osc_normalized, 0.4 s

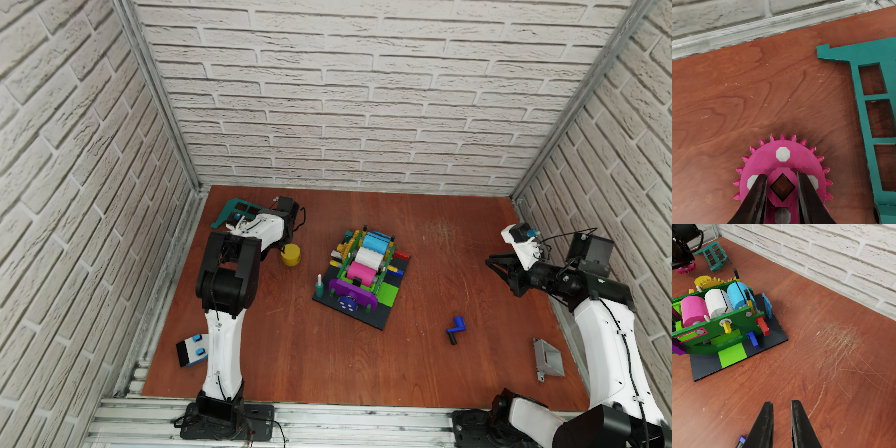R 305 -284 251, 64 54 -54, 64 -76 0, 15. L 452 338 58, 25 66 -71, 94 -34 2, 22. Camera -111 93 905, 61 -2 -79, 2 -100 4

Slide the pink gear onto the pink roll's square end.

[0.000, 0.000, 0.000, 0.000, 0.000, 0.000, 0.68, 0.033, -0.076, 0.203, -0.151, 0.018, -0.041, 0.79]
